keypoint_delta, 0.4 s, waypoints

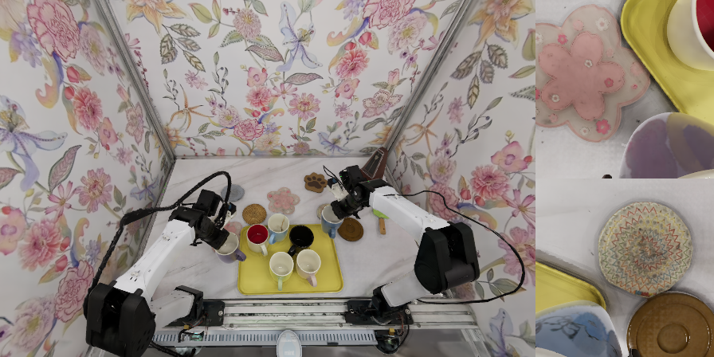R 271 739 472, -11 95 29, 92 -2 40, 10. L -169 738 363, 16 96 25, 82 1 -57, 9. Camera 860, 0 75 66, 100 0 0

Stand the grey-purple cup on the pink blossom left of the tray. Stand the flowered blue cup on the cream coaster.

R521486560501497507482498500 L463493559493497517507498503
